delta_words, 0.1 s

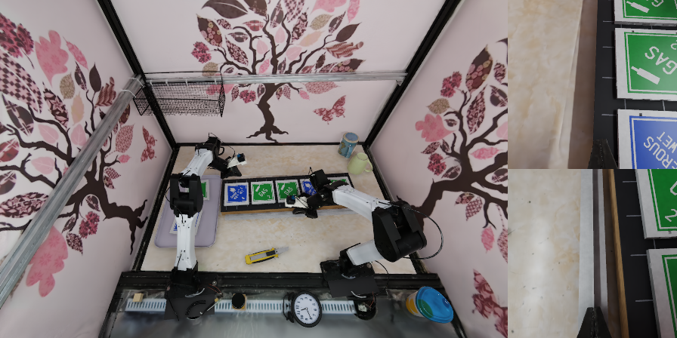R 159 833 398, -60 80 0, -2 -1 100, 2. L -95 816 597, 69 73 3, 7 -3 -100, 0. Camera 902, -2 79 61, 100 3 0

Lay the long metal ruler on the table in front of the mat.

R left 8 down 27 near 4 tipnear 1 ccw 2 tipleft 3 close 2 L right 4 down 14 near 1 tipaway 2 cw 1 tipright 1 open 1
